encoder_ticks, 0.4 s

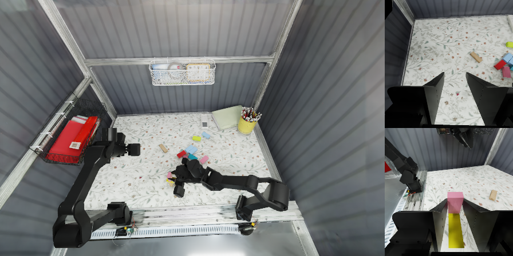R joints 60 80 32 23 -15 -7, 161 58 142, 22 89 -41, 97 -24 0, 25. L joints -2 66 62 -51 0 0, 297 293 210, 57 -2 -82, -4 -100 0, 44. Camera -129 -53 892, 63 -1 -78, -4 -100 -2
2728,2960,2410,2312,1876,1968,25,2027,2794,2752,1466,2049,2050,44

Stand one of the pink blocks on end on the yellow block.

2729,2970,2405,2323,1878,1965,19,2027,2794,2752,1466,2049,2050,45
